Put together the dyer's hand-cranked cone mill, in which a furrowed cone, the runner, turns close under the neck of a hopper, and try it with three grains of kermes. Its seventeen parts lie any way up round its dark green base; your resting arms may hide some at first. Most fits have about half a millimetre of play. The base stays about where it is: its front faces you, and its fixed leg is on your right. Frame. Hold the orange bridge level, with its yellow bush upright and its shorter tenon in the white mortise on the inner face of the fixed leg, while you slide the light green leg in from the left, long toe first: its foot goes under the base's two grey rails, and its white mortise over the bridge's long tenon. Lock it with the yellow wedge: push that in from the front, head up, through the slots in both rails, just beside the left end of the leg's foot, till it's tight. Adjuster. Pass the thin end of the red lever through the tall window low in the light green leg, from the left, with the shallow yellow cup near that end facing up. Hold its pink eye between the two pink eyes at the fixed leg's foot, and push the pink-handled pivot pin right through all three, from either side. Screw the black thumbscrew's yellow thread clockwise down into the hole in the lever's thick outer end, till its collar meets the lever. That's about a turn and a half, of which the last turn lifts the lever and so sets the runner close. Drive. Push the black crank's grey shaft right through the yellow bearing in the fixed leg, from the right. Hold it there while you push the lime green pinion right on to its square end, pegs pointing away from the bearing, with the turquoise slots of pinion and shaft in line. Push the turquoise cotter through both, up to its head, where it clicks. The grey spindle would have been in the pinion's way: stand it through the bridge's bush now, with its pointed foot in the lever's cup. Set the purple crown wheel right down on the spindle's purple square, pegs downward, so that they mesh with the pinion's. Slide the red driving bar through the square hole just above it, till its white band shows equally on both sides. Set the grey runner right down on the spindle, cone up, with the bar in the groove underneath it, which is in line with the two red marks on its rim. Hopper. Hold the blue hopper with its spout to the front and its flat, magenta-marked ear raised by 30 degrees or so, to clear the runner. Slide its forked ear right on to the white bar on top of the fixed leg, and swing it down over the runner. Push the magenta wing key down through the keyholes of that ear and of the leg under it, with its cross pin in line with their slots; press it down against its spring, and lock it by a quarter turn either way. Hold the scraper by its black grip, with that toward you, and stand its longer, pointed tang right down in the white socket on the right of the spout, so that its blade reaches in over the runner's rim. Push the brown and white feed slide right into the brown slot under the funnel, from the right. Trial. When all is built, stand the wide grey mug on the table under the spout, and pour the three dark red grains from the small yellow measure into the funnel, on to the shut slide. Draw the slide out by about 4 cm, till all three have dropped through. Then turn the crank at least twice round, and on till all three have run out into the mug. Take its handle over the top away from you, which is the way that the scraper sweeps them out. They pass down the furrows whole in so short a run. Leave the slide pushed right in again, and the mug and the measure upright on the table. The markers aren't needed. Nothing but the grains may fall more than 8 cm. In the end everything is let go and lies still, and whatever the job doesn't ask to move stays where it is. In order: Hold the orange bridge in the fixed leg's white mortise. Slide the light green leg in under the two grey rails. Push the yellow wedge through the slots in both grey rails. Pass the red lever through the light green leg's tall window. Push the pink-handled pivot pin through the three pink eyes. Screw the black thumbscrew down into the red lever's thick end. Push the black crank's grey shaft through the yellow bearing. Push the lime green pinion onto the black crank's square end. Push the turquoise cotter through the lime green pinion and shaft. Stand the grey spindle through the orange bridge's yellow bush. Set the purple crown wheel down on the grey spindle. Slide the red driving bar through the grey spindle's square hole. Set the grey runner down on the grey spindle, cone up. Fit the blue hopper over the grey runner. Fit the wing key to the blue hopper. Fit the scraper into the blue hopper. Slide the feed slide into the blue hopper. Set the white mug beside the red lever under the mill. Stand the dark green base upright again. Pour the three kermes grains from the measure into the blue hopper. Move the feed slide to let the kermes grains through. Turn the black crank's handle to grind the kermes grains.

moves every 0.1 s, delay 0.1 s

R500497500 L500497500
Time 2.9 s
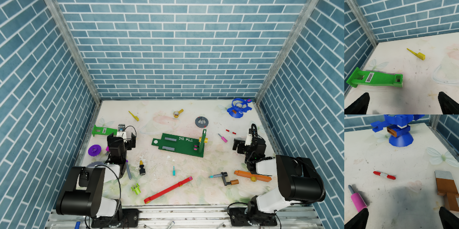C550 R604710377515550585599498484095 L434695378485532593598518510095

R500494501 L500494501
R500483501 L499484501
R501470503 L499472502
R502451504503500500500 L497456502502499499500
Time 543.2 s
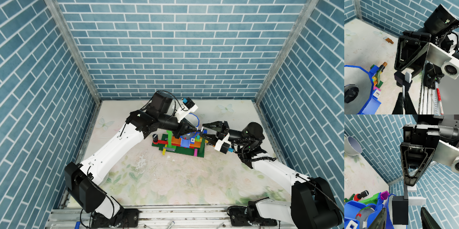C550 R529646351402491519516409538046 L524643348587549507527465411004

L500496499
R506500500 L500496499
R511501500 L499496500
R516501498 L499496500
R519501497500501500500 L500497500
R518501495 L500498499
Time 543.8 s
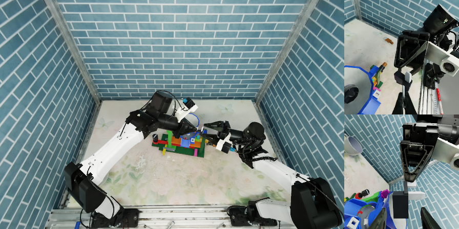C550 R531646352402491519516409539046 L524643347587548507527465410004

R515500494
R513501495
R510501496
R510502496
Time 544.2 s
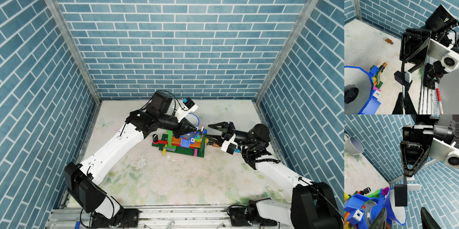C550 R535646350402491520516409539046 L524642347587548507527465410004

R511501496
R512502497
R509501497
R506501497
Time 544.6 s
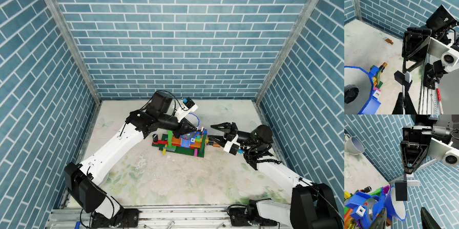C550 R538647350402491520516409539046 L524642347587548507527465410004

R504501498
R504501499
R504501499
R504502500
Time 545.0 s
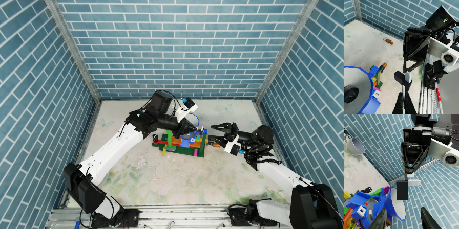C550 R538646349402491519516409539046 L524642347587548508527465410004

R503501500
R502501500
hold
hold
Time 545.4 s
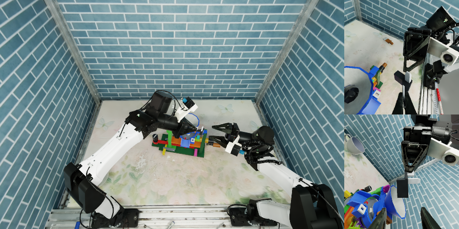C550 R539647349402491519516409539046 L524642347587548508527465410004

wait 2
L498499503497498498497
L497499506494496497497
L497497509485492494497
L496497511478488492497
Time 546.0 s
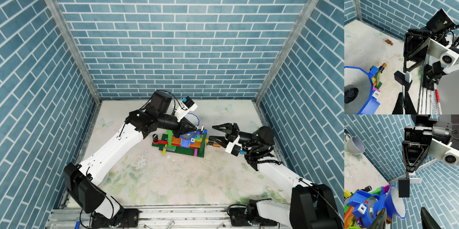C550 R539647349402491519516409538046 L524641347588547508527464411004

L495496514469484489497
L495496515463482487497
L494493516458482485497
L493492517456482484497
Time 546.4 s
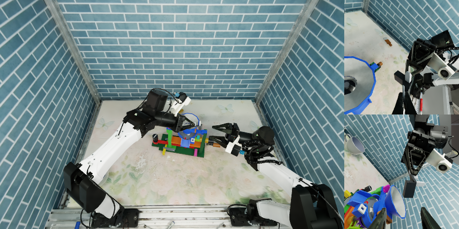C550 R539647349402491519516409538046 L522640351590542510536441428004

R502499501496503501500 L493490516455483483497
R504498502492505502500 L494491516454483483497
R508490503485511505500 L496489519454485483497
R511483507479516509500 L499487523454486482497
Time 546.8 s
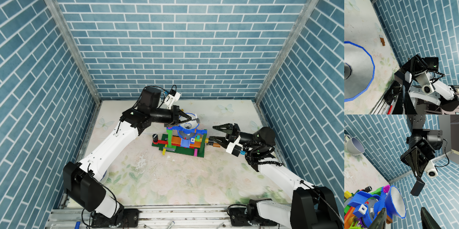C550 R540646348403490521518410540046 L519636357594532512534411471004

R508481520470521514500 L505489533453487482497
R505484533463524517500 L513493543452488483497
R500491551458527520500 L517497548455490485497
R497489560459529521500 L518498547459491486497
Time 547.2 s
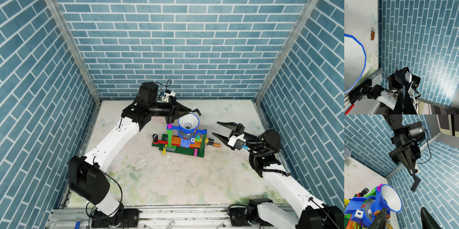C550 R542640350408486537533421552046 L520633365596523514522403511004

R497488560464530520500 L514501535468493489497
R499491557468529519500 L511504525475495492497
R502496543476524515500 L506504515485497495497
R504496532483519512500 L504502511491498497500
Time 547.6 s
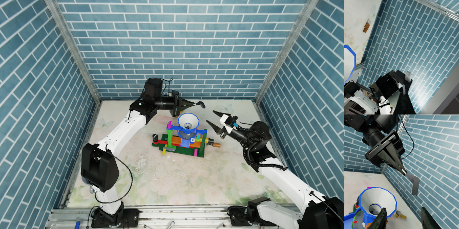C550 R539639367424491564561455566046 L525633376597518515509412547002

R505493520491513507500 L502501508496499499500
R502490512497508505500 L502502508
R500487507500504503500 L502503508
R498486504502502502500 L502506508
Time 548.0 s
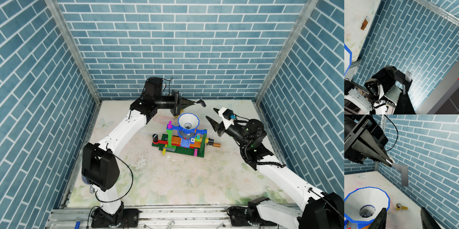C550 R541641372434495575572468562046 L525632377597517515507414550001

R497486503503501501500 L501508506
R496485503503501501500 L500506504
R496487502503500501500 L499502502
R498492501
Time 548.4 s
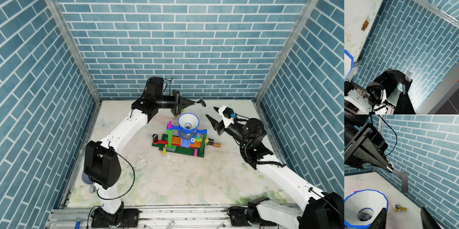C550 R541639373435494575573468561046 L526634379597517515507415552001

R499498501
hold
hold
hold
